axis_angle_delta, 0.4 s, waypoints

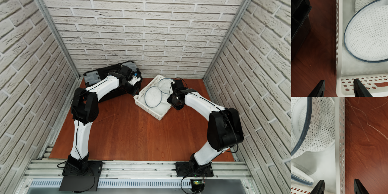R 378 -218 115, 43 1 -90, -60 -75 -29, 44. L 471 44 115, 28 -44 -85, -60 -77 20, 44. Camera -118 -12 816, 62 -2 -79, 0 -100 3

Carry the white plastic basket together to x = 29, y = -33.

right position: 2.5 0.1 -4.8; rotation: -0.48 -0.83 0.29 0.5; gripper: 4.5
left position: 1.6 -2.5 -4.6; rotation: 0.39 -0.79 -0.47 0.2; gripper: 4.5
